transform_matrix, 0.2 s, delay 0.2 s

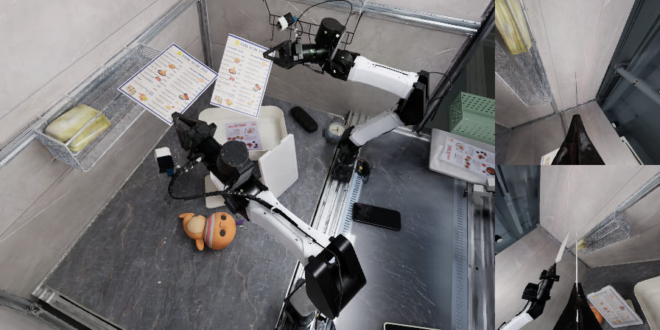R 331 -224 455, 78 61 12, 48 -46 -74, 1. L 422 122 475, 89 -30 34, -34 5 94, 0. Camera 75 510 955, 24 -55 -80, -92 -40 0
right matrix: 0.398 0.481 0.781 0.331 -0.640 -0.464 0.612 -0.224 0.657 -0.743 0.123 0.455; gripper: 0.001
left matrix: 0.298 -0.344 0.890 0.422 0.953 0.052 -0.299 0.122 0.056 0.937 0.344 0.475; gripper: 0.000

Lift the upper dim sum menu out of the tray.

right matrix: 0.392 0.694 0.603 0.318 -0.304 -0.521 0.798 -0.201 0.868 -0.496 0.006 0.465; gripper: 0.000
left matrix: 0.294 -0.379 0.877 0.412 0.954 0.066 -0.291 0.128 0.053 0.923 0.381 0.488
